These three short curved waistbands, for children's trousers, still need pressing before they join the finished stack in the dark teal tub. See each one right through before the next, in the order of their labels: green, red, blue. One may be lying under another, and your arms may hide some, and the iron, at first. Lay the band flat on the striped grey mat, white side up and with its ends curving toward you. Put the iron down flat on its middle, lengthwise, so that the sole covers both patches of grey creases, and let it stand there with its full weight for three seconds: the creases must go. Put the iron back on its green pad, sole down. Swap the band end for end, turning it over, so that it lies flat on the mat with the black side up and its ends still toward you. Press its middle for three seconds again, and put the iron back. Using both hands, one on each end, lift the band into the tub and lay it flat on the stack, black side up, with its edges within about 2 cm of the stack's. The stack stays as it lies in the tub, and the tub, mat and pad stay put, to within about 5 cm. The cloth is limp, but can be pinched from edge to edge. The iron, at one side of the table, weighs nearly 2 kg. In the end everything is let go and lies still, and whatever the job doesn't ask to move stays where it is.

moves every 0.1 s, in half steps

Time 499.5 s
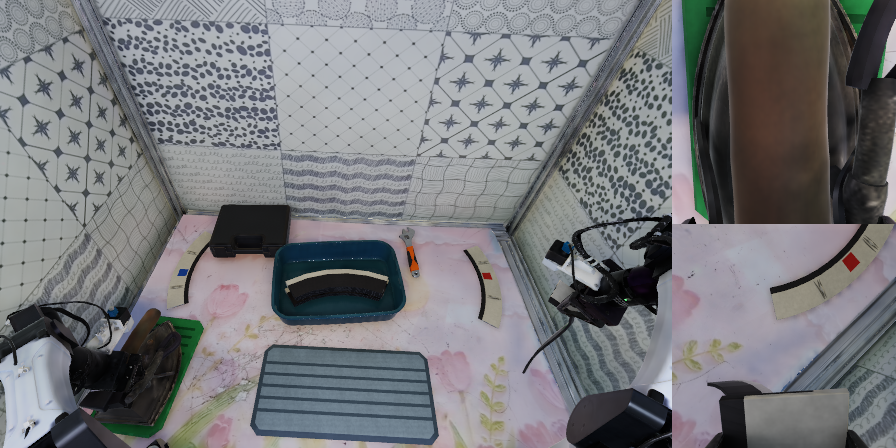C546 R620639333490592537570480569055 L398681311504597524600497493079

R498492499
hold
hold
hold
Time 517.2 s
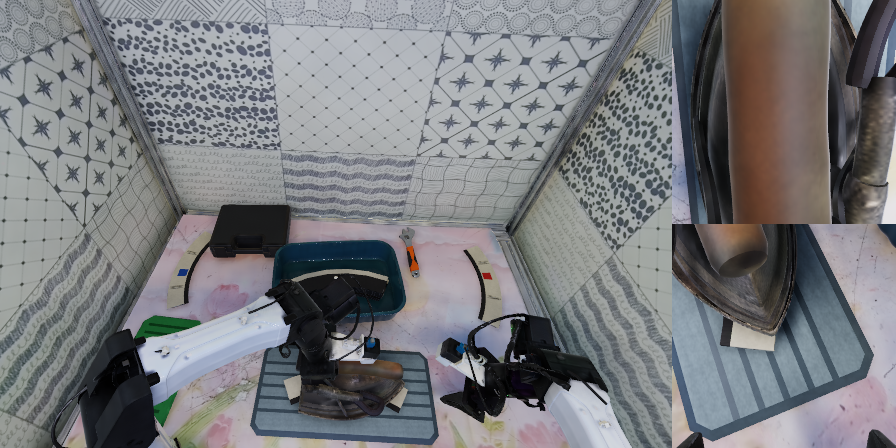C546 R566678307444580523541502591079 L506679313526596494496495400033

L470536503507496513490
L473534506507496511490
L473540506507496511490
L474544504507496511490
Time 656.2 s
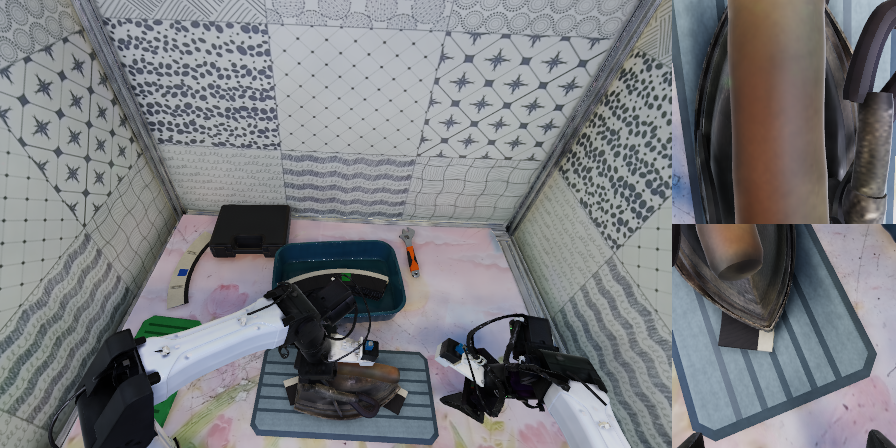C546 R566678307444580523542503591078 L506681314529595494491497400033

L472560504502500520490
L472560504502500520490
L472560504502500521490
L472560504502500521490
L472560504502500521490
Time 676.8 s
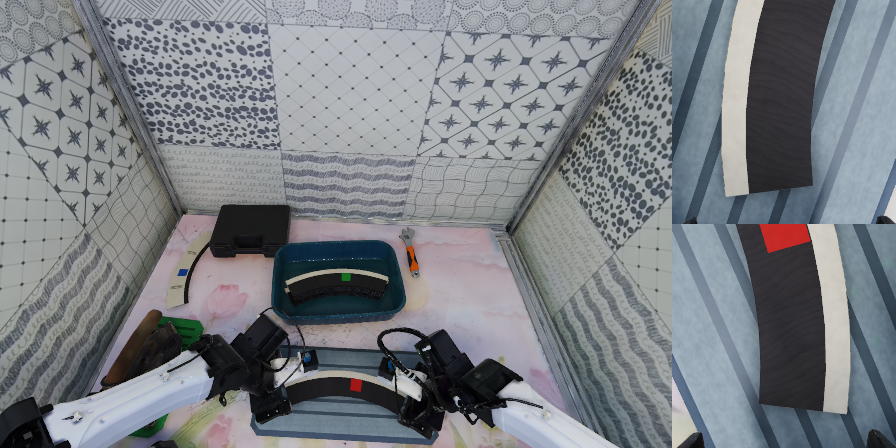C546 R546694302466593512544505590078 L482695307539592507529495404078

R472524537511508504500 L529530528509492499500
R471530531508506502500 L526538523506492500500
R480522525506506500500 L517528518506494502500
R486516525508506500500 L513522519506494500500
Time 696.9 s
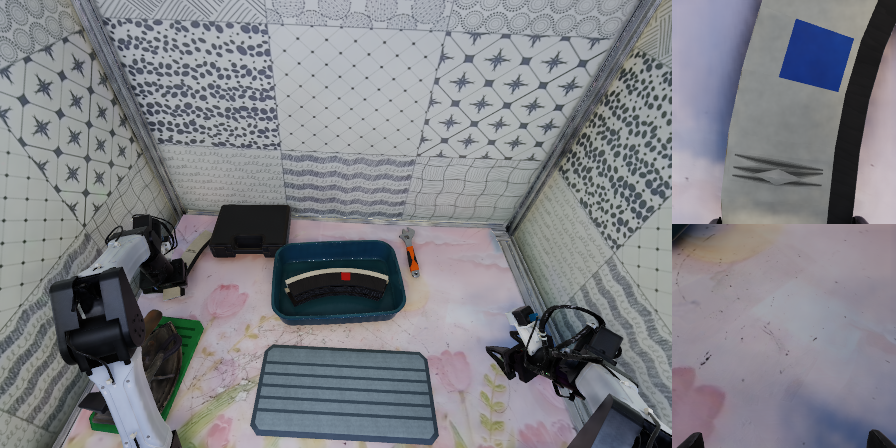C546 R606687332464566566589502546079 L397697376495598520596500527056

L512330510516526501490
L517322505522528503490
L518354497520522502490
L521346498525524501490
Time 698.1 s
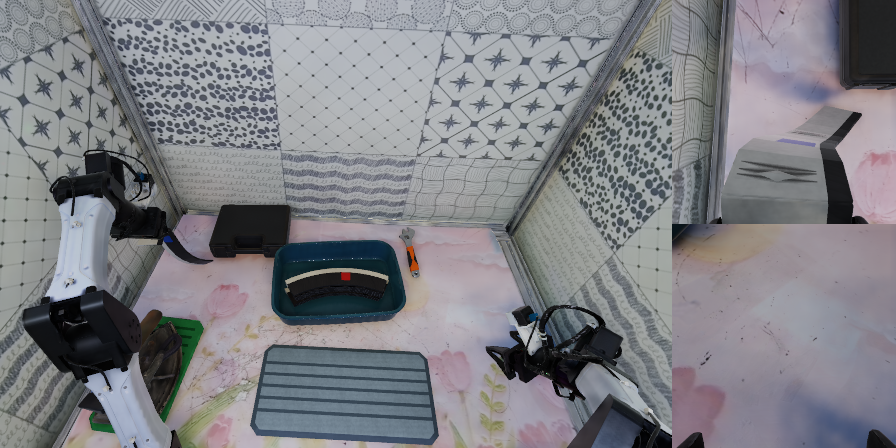C546 R606687332464566566589502546079 L397648385495587549600505501055

L516364497527522506490
L517430485513516500490
L520484477497512495490
L518490483497508495490
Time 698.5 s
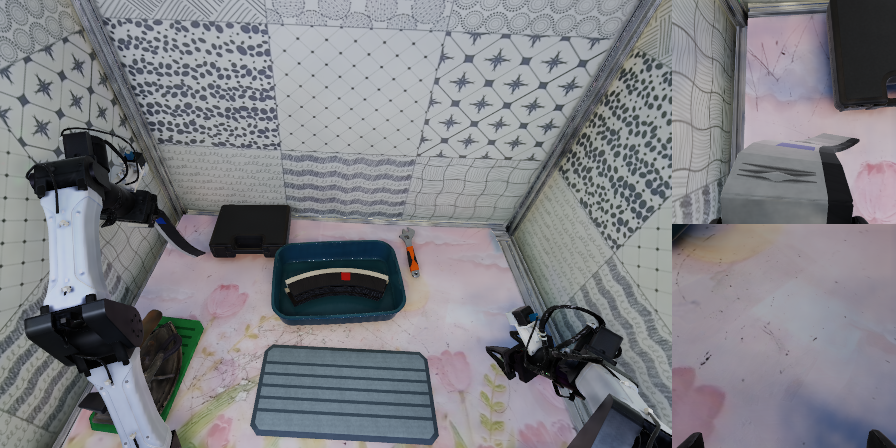C546 R606687332464566566589502546079 L397638385496584554600508495055

L516480488503508497490
L514466488507506498490
L511460491510504501490
L509462492510502501490
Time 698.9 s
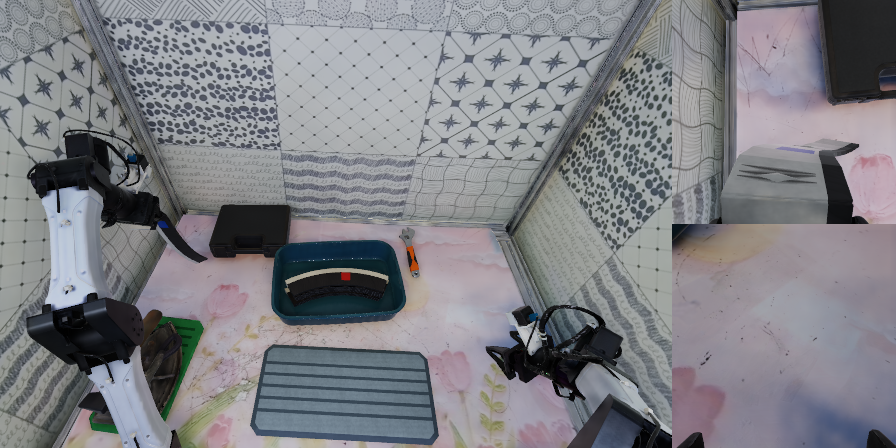C546 R606687332464566566589502546079 L398639385499585553600506493055

L506470494508502502490
L504474493506502502490
L502480494
L501488496
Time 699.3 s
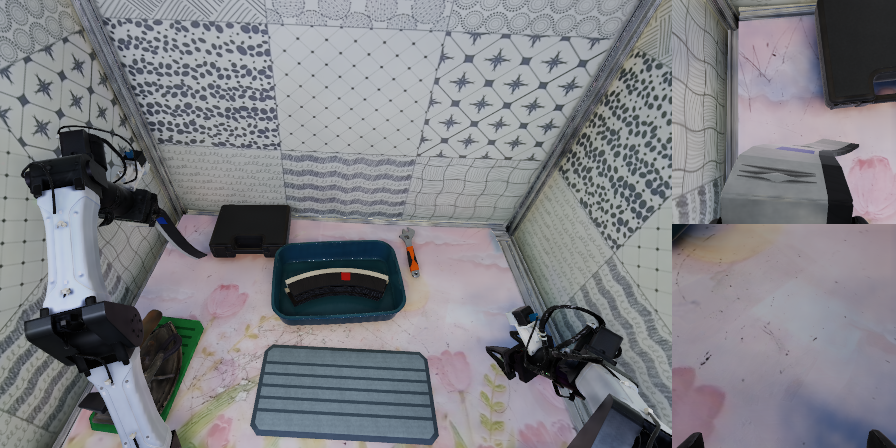C546 R606687332464566566589502546079 L399635384499583556599507492055

L501496498
hold
hold
L499508504
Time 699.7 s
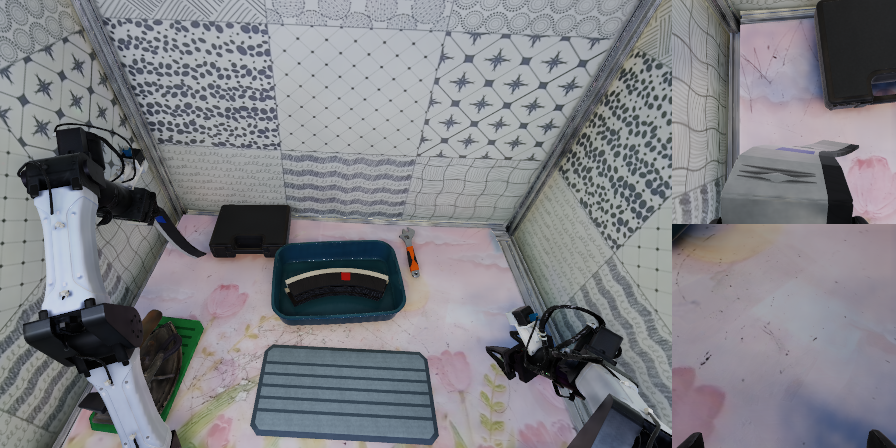C546 R606687332464566566589502546079 L399634384499582557599507492055

L499510504
L497510503
L499510504
L499510504
L499510504
L497510503
L520510483500506500490
L543508463502512501490
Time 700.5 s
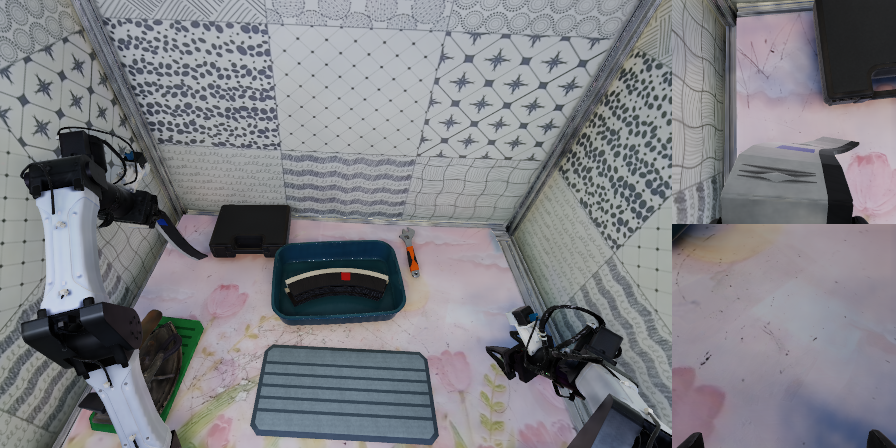C546 R606687332464566566589502546079 L400638382500585553600505491055

L542494465506512502490
L550454467521516507490
L558446470525520508490
L569464454519524506490
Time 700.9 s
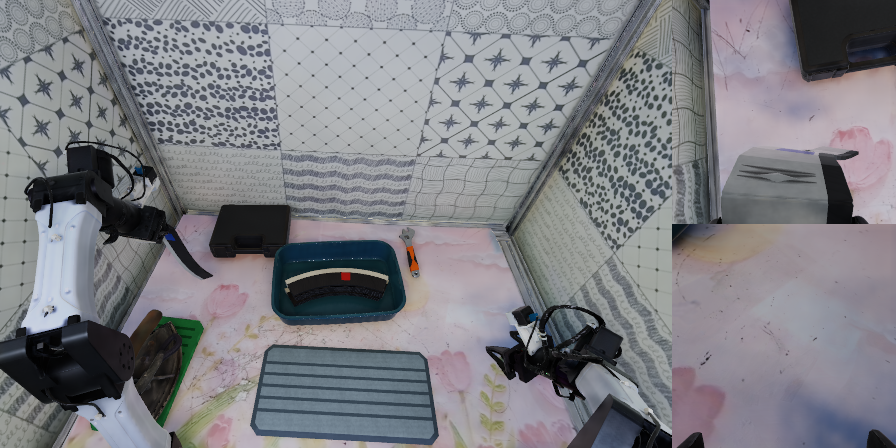C546 R606687332464566566589502546079 L407638373503585553599506485055

L574470452518526503490
L574472452516526503490
L571474453516524503490
L574476452516526503490
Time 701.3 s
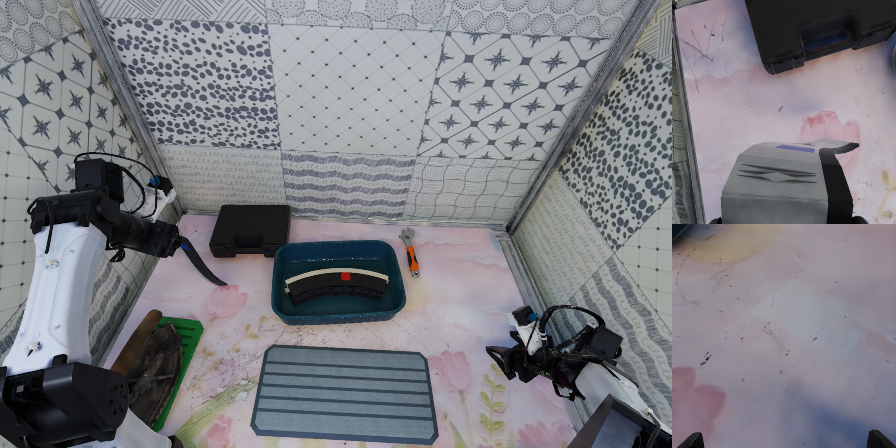C546 R606687332464566566589502546079 L418637364509583555596508473055

L575480448514526502490
L573480447514524502490
L573480447514524502490
L571482447512524502490
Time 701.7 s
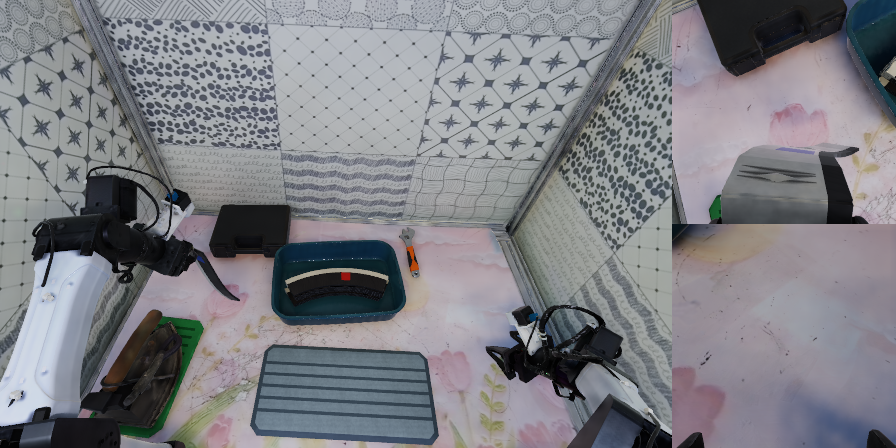C546 R606687332464566566589502546079 L430636355515581557592510461055

L569484446512524502490
L571486447510522501490
L574490446510522503490
L571490449510522503490
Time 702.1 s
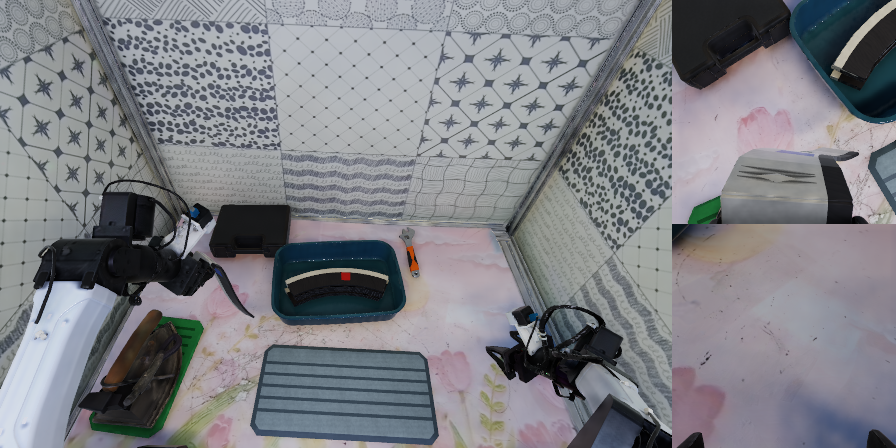C546 R606687332464566566589502546079 L441635347522579557586512450055

L568492450510518503490
L565494453510516503490
L566494458508514502490
L566494462508512502490
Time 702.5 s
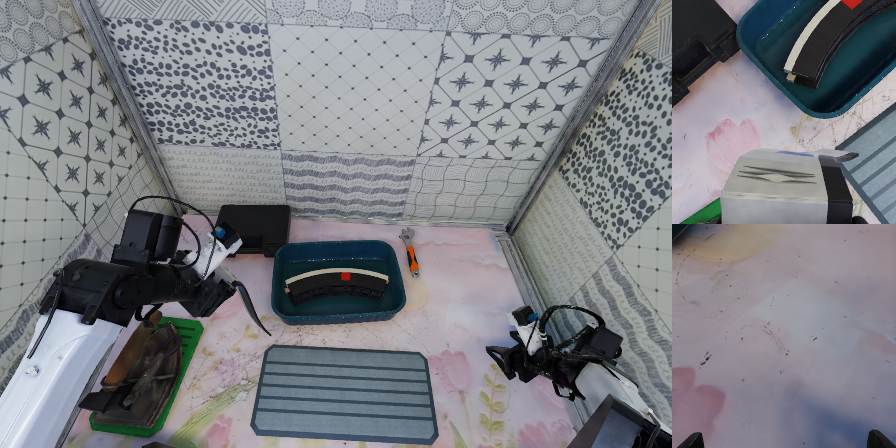C546 R606687332464566566589502546079 L455635337530578555576515437055

L567494467508510502490
L567496467508510500490
L566494470510510501490
L567492475510508501490
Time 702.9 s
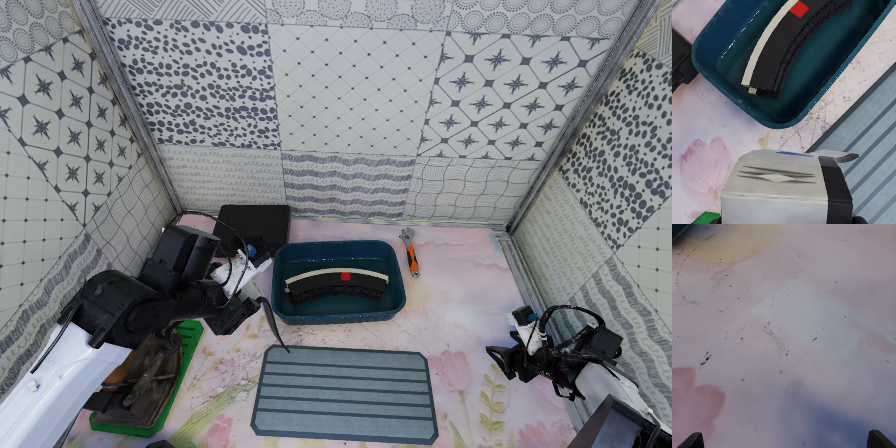C546 R606687332464566566589502546079 L468636329536578551567517427055

L569492480511508499490
L572494485511508499490
L574496490511508499490
L577498495510508501490
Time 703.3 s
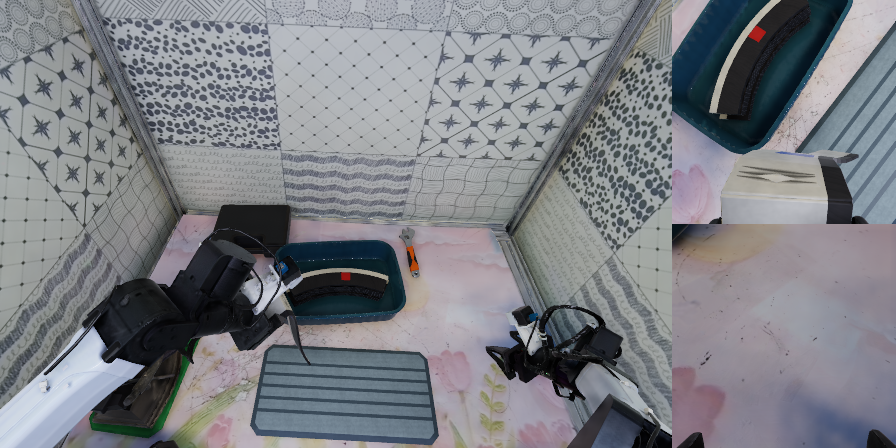C546 R606687332464566566589502546079 L482636324541577548557520420055

L579498495510508501490
L582494499511508499490
L582486499512508495490
L586478500513510493490
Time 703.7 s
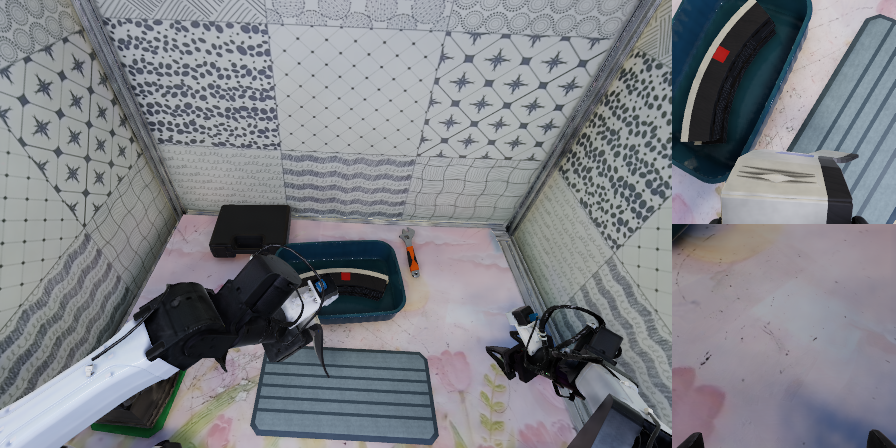C546 R606687332464566566589502546079 L495639320543579544547522415055

L589474498513510492490
L589474498513512492490
L591478497513512493490
L591478497513512493490
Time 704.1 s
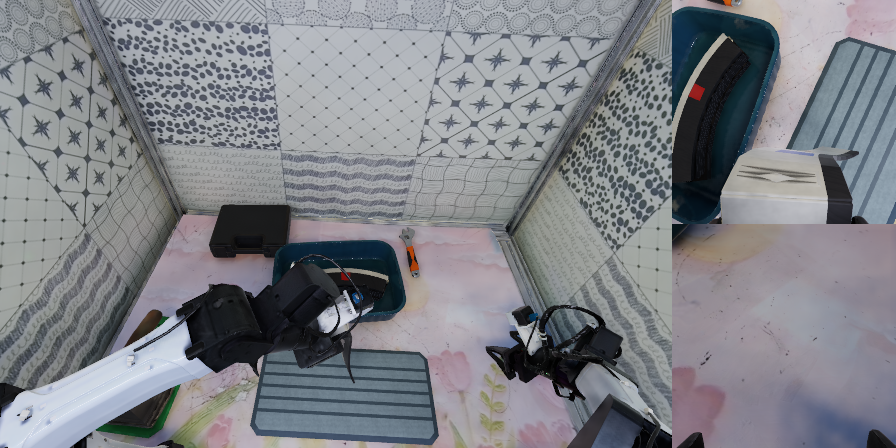C546 R606687332464566566589502546079 L509640317548578541538524411055

L592478495513514493490
L592480493513514493490
L592480493513516493490
L593480491512516495490
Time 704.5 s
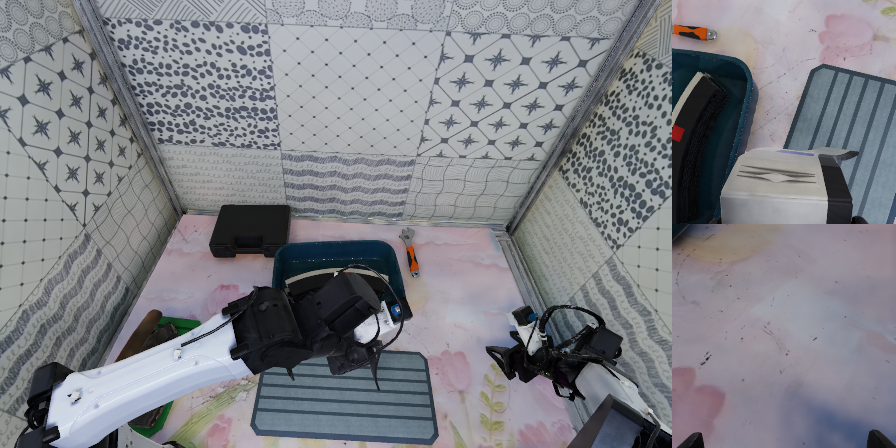C546 R606687332464566566589502546079 L523640314551577538529526408055

L593484491512518495490
L595488490512518495490
L593492489512520495490
L594498488510520495490
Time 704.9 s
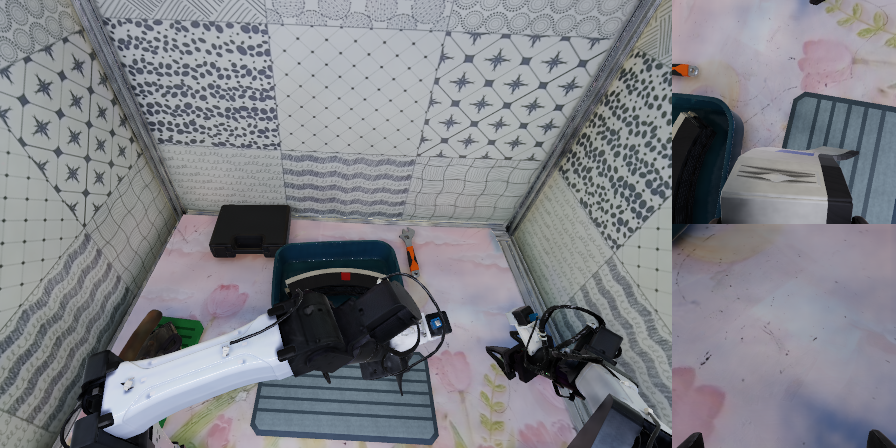C546 R606687332464566566589502546079 L537642312554577534519529406055

L595500486510522495490
L595500484510522495490
L598502481508522494490
L599502479508524494490
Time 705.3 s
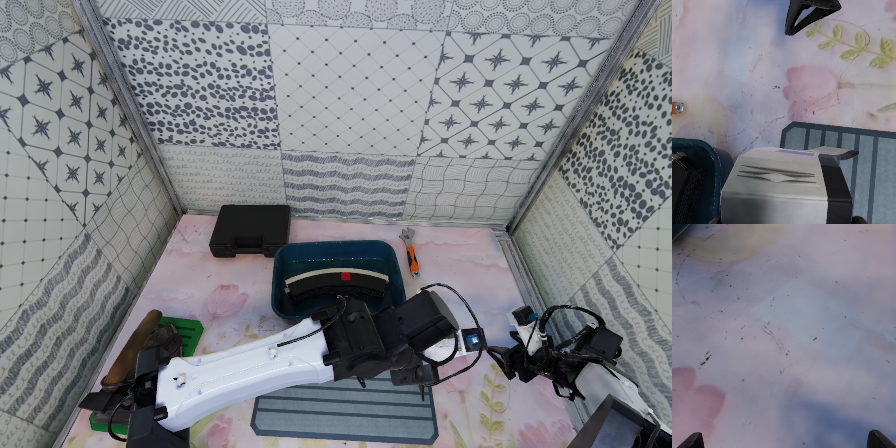C546 R606687332464566566589502546079 L548645310556577531509532406055

L597504478508524494490
L584514485506518494490
L573524489504510493490
L521520494502504492490
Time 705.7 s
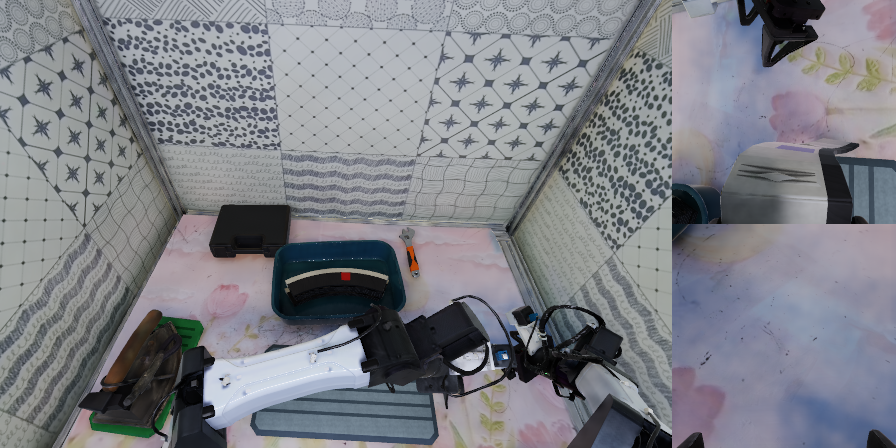C546 R606687332464566566589502546079 L560650308558576527500533406055

L477508499502502492490
L439496500503502490490
L420476502504502489490
L420460508505500483490
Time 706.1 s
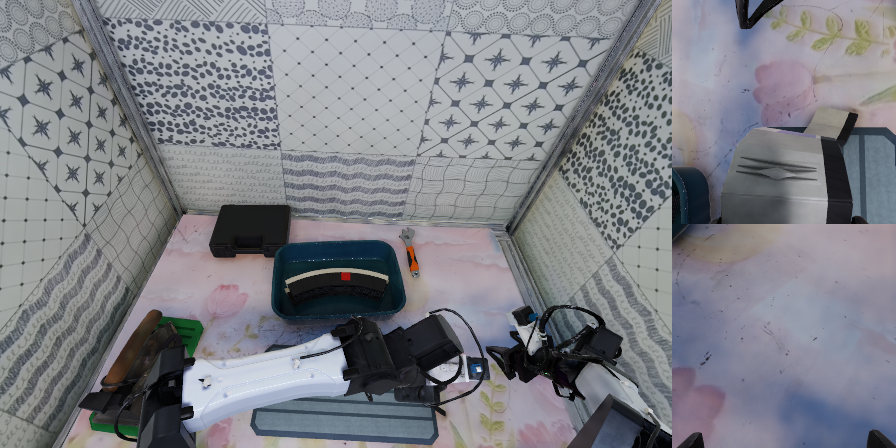C546 R606687332464566566589502546079 L552658306555579525497532405055

L425458512505500483490
L426468510505500485490
L426478508504502487490
L425486506504502489490
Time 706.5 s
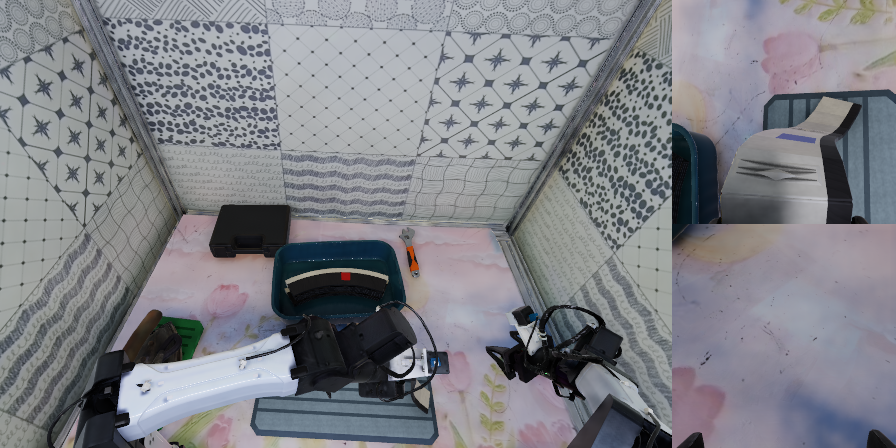C546 R606687332464566566589502546079 L536657308558577526499532405055

L427490506504502489490
L433506506498496493490
L439522508492492500490
L447532509488488505490
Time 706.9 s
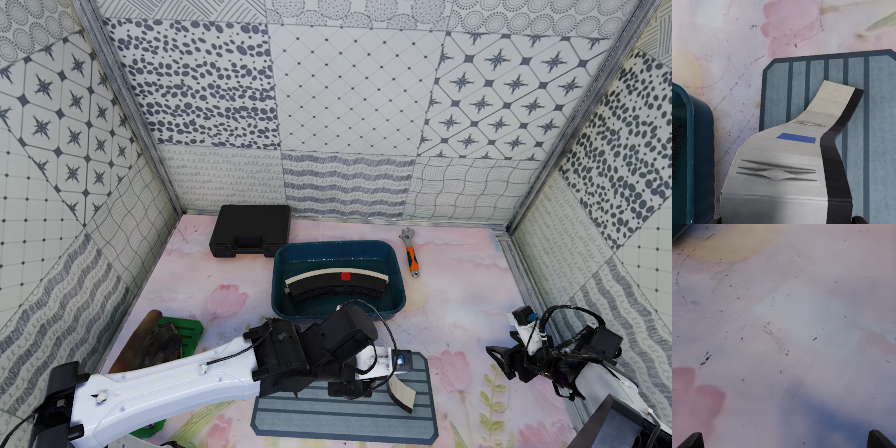C546 R606687332464566566589502546079 L524660309556579526501530405055

L446544506485486508490
L438550504482482511490
L435550501482482511490
L435552501480482510490
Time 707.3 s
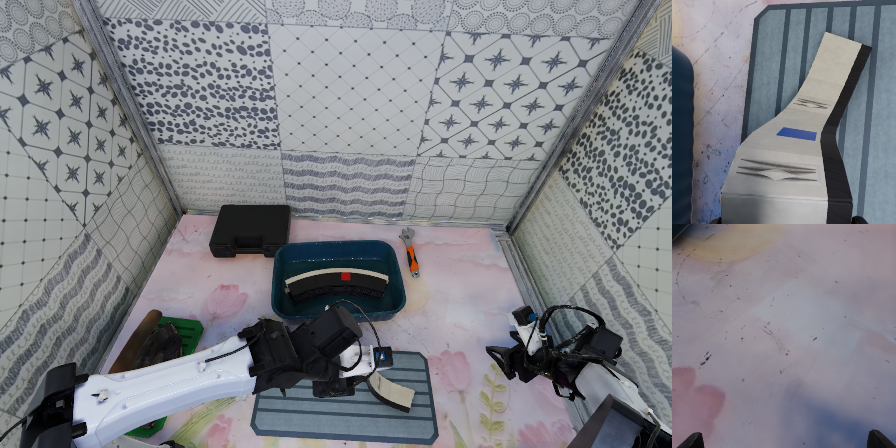C546 R606687332464566566589502546079 L516668311549584524506524403055

L436556497479482512490
L439558495479482512490
L439560494479482514490
L437564493479480514490
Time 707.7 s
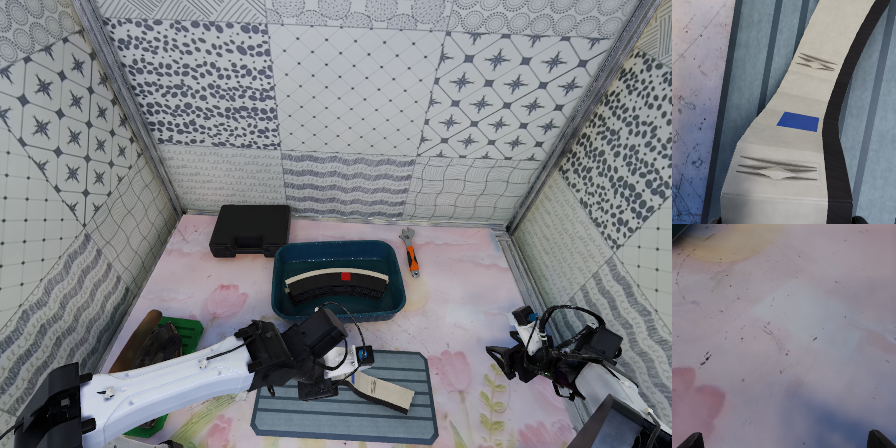C546 R606687332464566566589502546079 L506679312539590520514515402055

L439562494479482514490
L441566494479480514490
L445566495479482514490
L447568494479482514490
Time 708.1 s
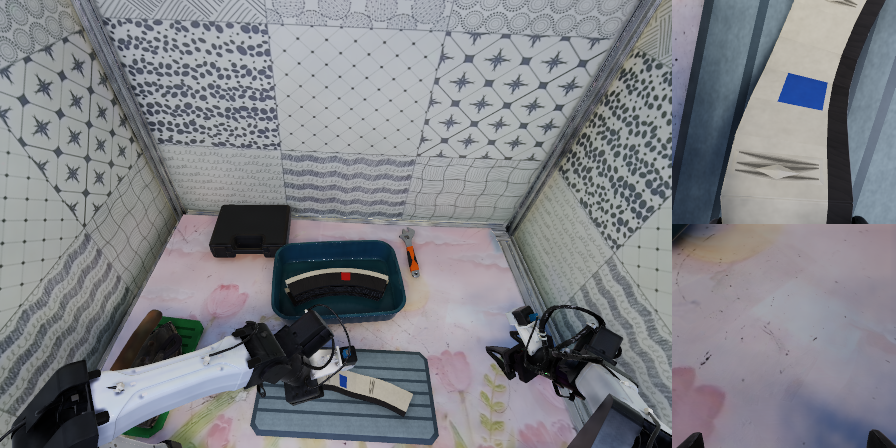C546 R606687332464566566589502546079 L498688312532594515521509403055

L464554495484486512490
L470546495487488508490
L478538495489490507490
L476538497489490507490
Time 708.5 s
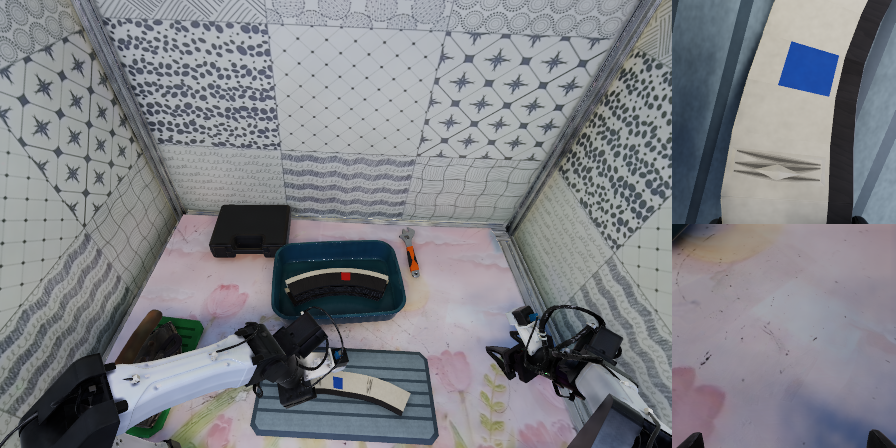C546 R606687332464566566589502546079 L492696311525596510527503404055

L478536497489490507490
L480532496489490507490
L482528497490492505490
L483526495492492506490
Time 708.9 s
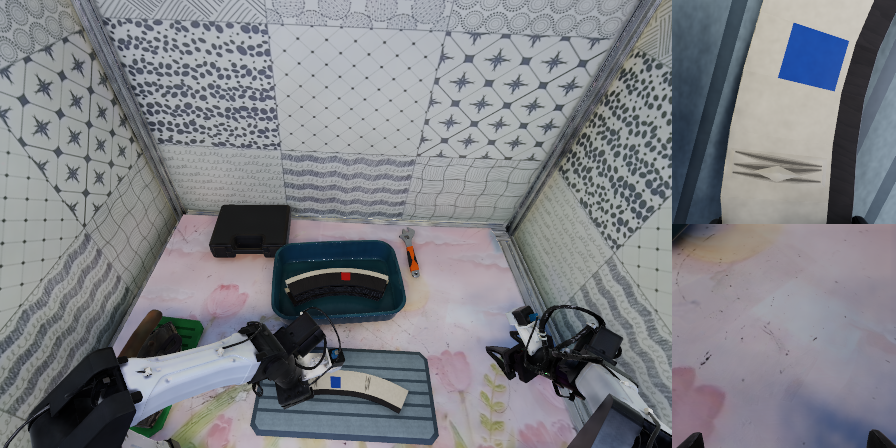C546 R606687332464566566589502546079 L490699312523597508529501404055

L481524494492492506490
L482524492492492506490
L481522494492492506490
L485518493492494506490
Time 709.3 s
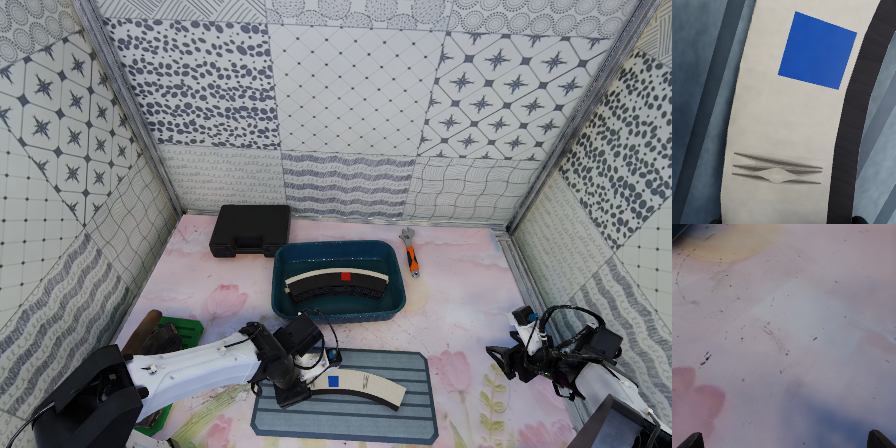C546 R606687332464566566589502546079 L489701312521597507531500405055

L488514492494496505490
L490512491495496503490
L492510491495496503490
L492508493495496503490
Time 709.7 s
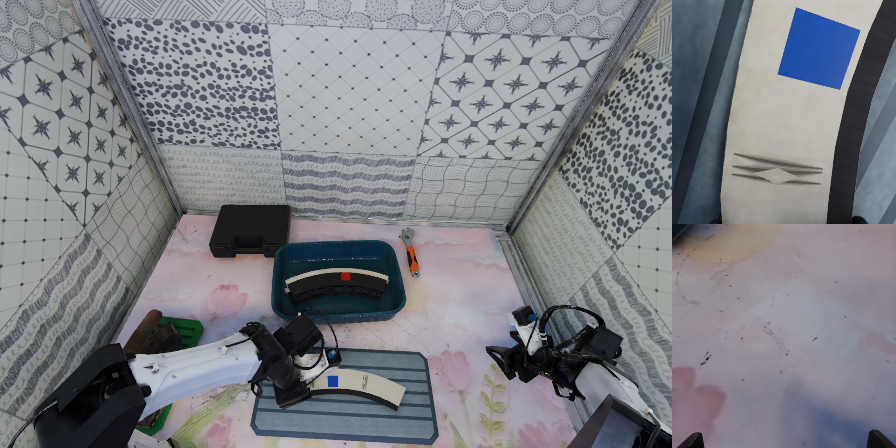C546 R606687332464566566589502546079 L488702312521598507532500405055

L492508493495496503490
L492508493495496503490
L492506493495498503490
L494504494
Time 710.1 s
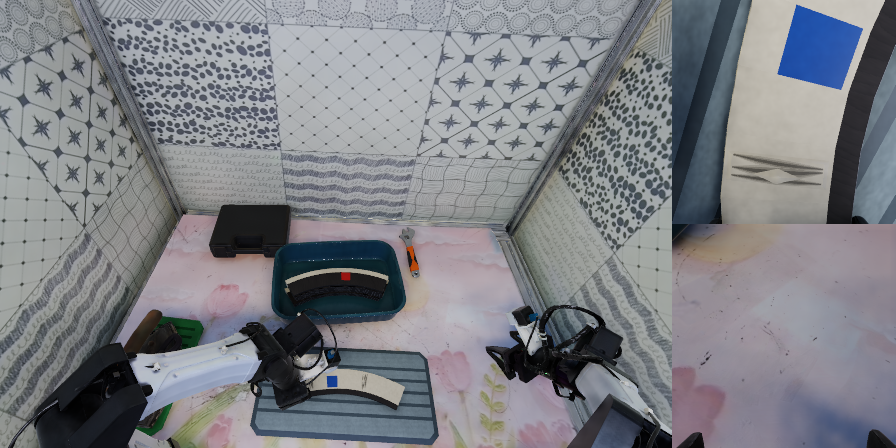C546 R606687332464566566589502546079 L488703312521598506533499406055

L495502494
L495502496
L497502497
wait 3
L498500499499500502524
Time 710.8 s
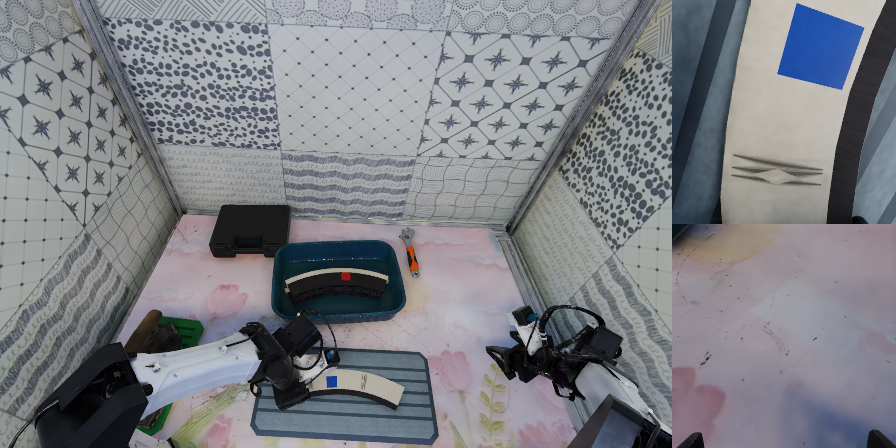C546 R606687332464566566589502546079 L487703311520598505533498406055

L500500500499500502524
L500500500502500501517
L503498503
L503496503
L503496503
L501496503
L501496503
L497468501
L493438502
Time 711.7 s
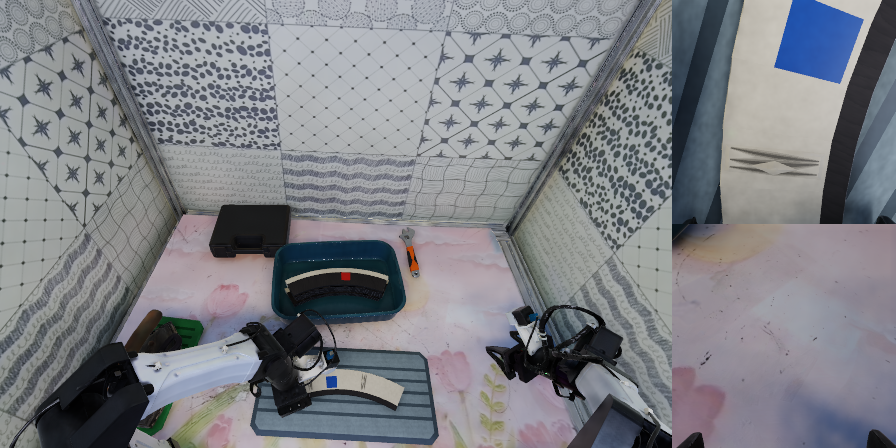C546 R606687332464566566589502546079 L487702311519598504534497406078

L495434503
R485496489498492499500 L481424507503492497500
R469494480497486497500 L462428501502486501500
R469492480497484497500 L459442498499486502500
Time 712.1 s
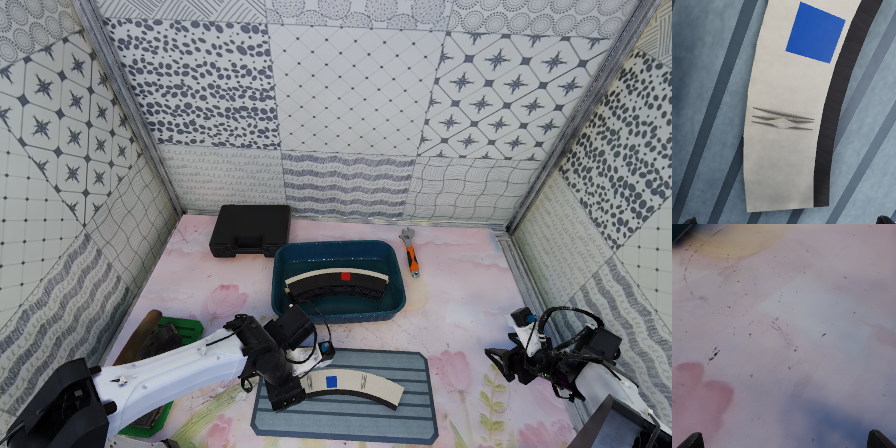C546 R604687331462567564588504548079 L484692311520598506537498407078

R453484470498476493500 L449444501499482502500
R436482463497468491500 L441448502499476502500
R422478455495462490500 L430446503499472502500
R417478449493460489500 L428440503502472501500
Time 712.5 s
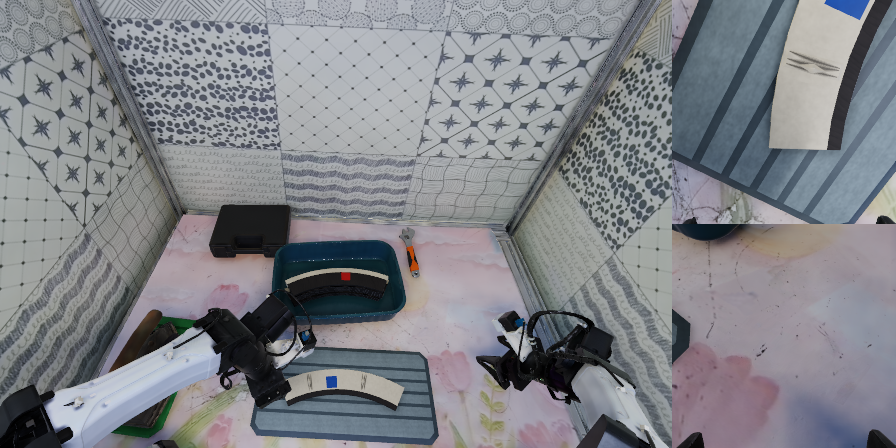C546 R595685326456569557580502560079 L475685311519598508548498412078

R419482445491460489500 L426442502502472501500
R419484443489460488500 L422446501502474501500
R421482444489462488500 L420450500502472501500
R424482443489462488500 L421454498500474500500
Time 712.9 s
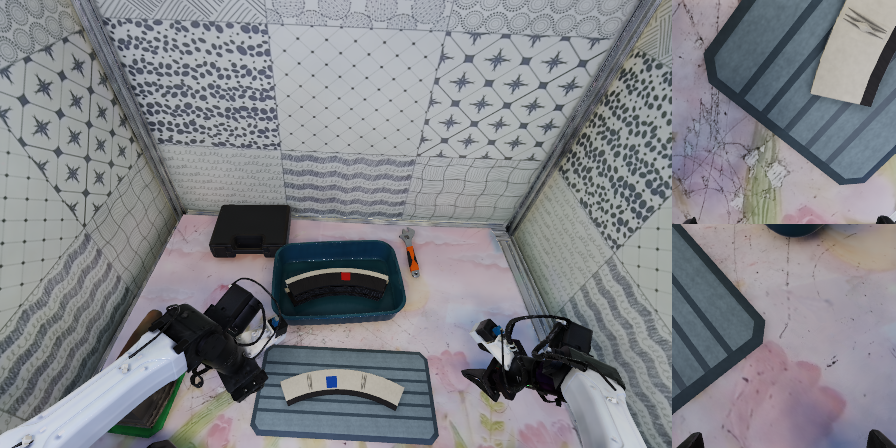C546 R583682319449573545566500575079 L463678312518598513563499423078

R426482443489462488500 L423456499500474500500
R426480443491462489500 L423456497500476500500
R429478446491464489500 L426458496500478500500
R431478447491464489500 L427458494501478498500
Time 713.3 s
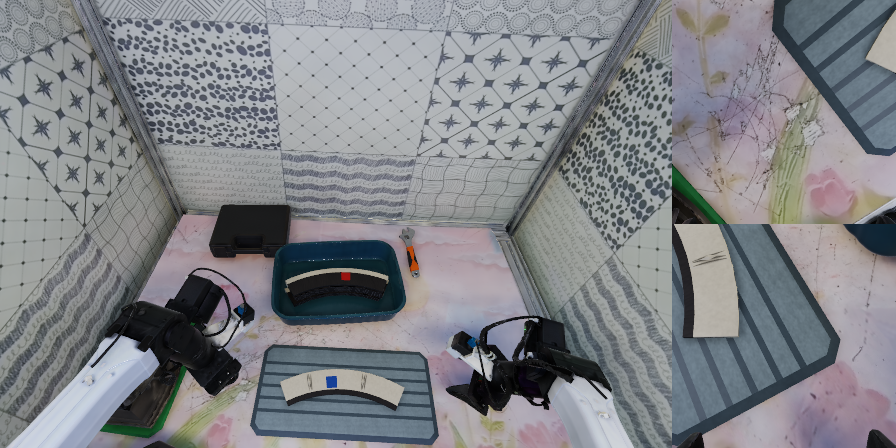C546 R570680311444577530548501588079 L449673313514598516577500436078

R456482465492478491500 L428460494501480496500
R481488479494492494500 L428460494501482496500
R500492494 L430460495503482497500
R503492497 L432462497503484497500
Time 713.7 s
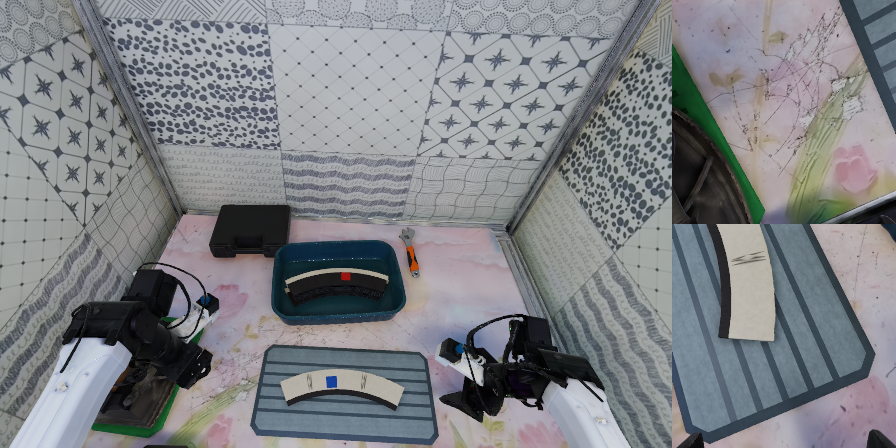C546 R566679307444580523542503591079 L435668313511598518587500451078

R501490498 L432464497503482497500
R500490500 L434466498503482497500
R500490500 L433470500501482496500
R500494500 L432472502502484494500
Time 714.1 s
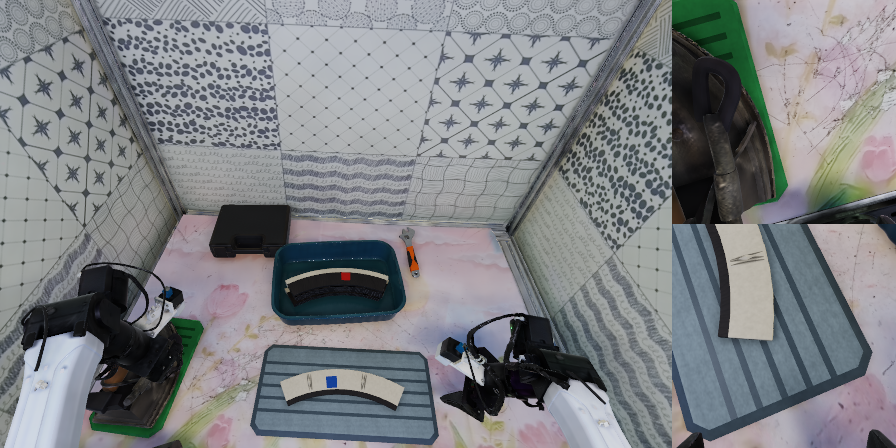C546 R566678307445580524542502591079 L424665312508598520594500465078

L430476503504486495500
L429478505504488495500
L456482505505496497500
L462486509505498497500
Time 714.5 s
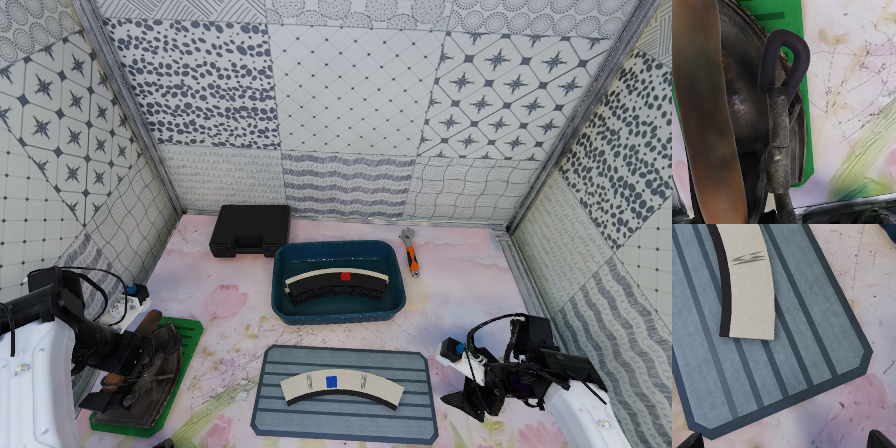C546 R566678307445580524542502591079 L410663312506598520598499479078

L464488508505496497500
L455488509505492497500
L470488509505496497500
L476488511507498498500
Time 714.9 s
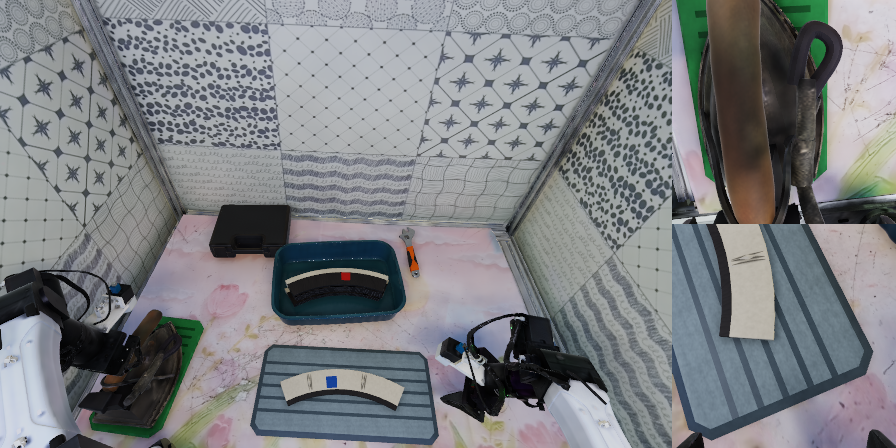C546 R566678307445580524542502591079 L405663312505598520599498484078

L477488512509498499500
L474488511509496499500
L477490514506498500500
L479488514508498500500
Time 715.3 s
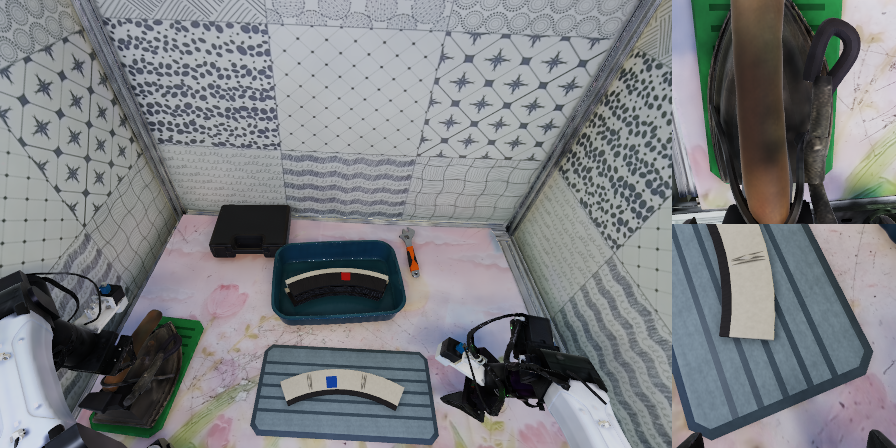C546 R566678307445580524542502591079 L401662311505598520599497488078

L479488514508498500500
L477488514508498500500
L479488514508500500500
L484490516508502500500
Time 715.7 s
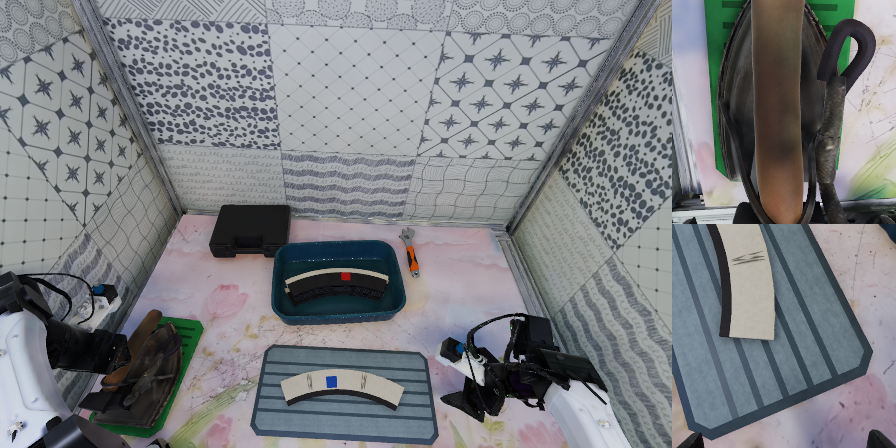C546 R566678307445580524542502591079 L399662311505598520600497492078

L489490513508502500500
L493488515508504500500
L493488515508504500500
L495488515508504500500
L496490513506504500500
